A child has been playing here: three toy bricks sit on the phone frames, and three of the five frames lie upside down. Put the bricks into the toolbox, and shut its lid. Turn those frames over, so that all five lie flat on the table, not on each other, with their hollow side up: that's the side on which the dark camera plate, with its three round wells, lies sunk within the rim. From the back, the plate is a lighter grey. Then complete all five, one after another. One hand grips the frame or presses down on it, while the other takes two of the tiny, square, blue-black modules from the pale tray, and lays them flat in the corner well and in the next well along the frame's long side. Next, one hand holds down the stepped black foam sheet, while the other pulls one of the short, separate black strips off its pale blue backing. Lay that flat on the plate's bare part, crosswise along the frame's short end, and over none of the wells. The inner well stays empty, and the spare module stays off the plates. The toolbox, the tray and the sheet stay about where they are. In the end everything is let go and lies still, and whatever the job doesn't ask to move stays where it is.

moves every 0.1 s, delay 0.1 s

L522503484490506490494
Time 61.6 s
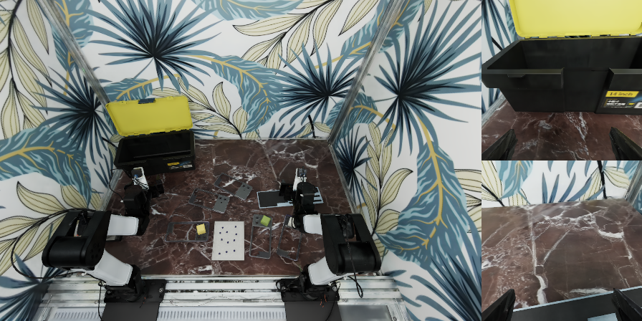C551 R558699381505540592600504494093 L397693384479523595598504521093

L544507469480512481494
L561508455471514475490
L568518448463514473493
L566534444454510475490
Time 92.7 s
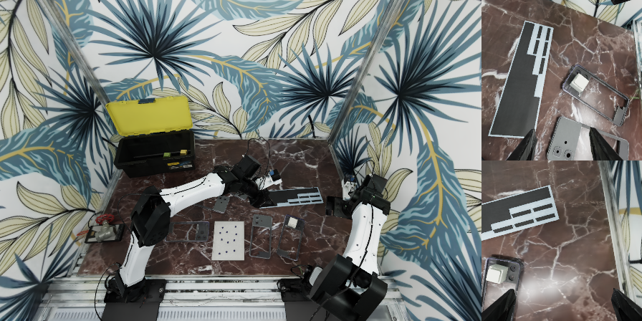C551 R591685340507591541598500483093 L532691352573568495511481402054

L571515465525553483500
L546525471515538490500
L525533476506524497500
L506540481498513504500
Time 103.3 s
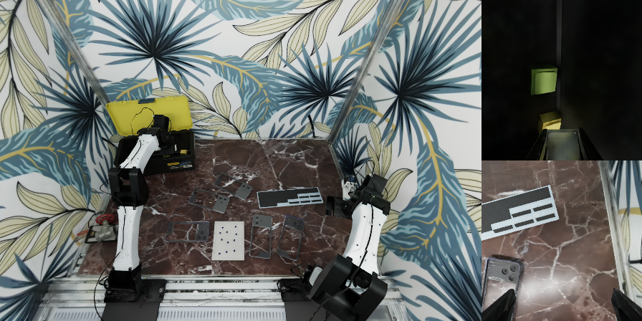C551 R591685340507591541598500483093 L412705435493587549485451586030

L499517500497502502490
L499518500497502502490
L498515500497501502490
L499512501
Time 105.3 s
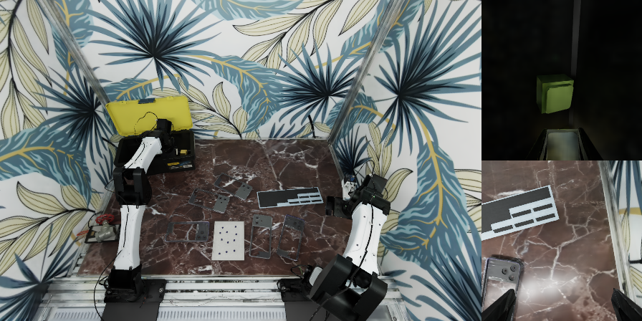C551 R591685340507591541598500483093 L411712435491589544487455588030

L501499500501500500509
L501495501
L501493502
L501493502
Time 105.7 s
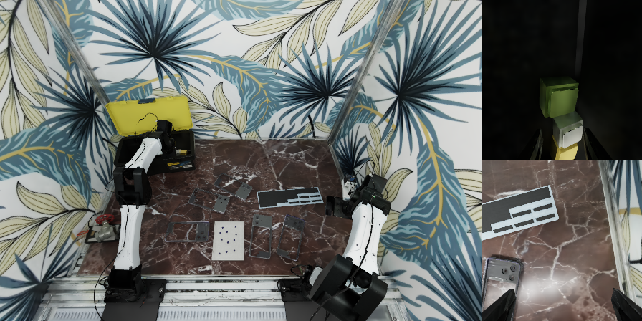C551 R591685340507591541598500483093 L411713434491589544487455588042

L501472502505500500500
L501451502509500499500
L500431503513500499500
L500418504516500499500
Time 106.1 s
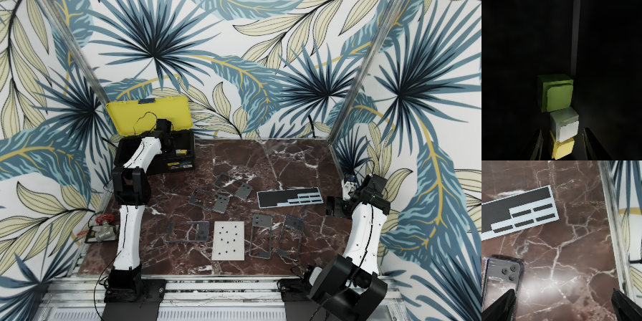C551 R591685340507591541598500483093 L411709434491588546487453587042

L501417503517500499500
L501425500515500499500
L500432496513500499500
L500434494513500499500
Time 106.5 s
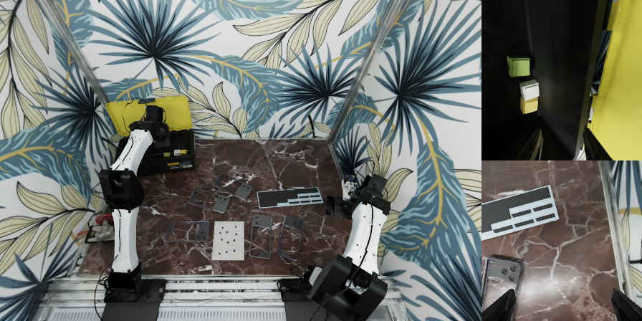C551 R591685340507591541598500483093 L411684435492579561486439578042

L498433493514500499500
L495429492516501500500
L487433494525501503506
L480438497535500507506
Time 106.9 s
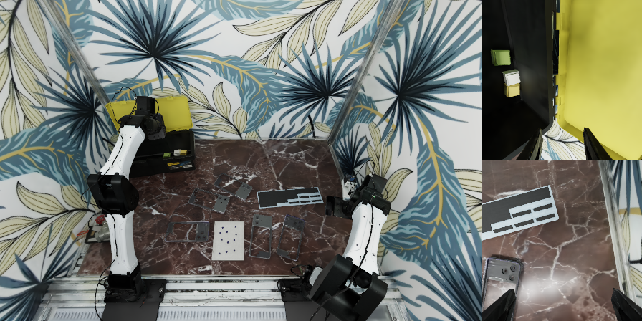C551 R591685340507591541598500483093 L411665433493570571486429569043

L472441502543499510509
L468429513551498512506
L470426525551498512506
L474429528547497511500
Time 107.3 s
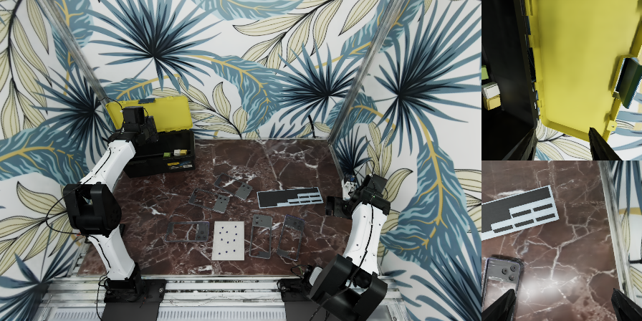C551 R591685340507591541598500483093 L403657429488546588492411546053

L481442531535498508500
L487457532523499505500
L490477537514500503500
L491493541507501502500
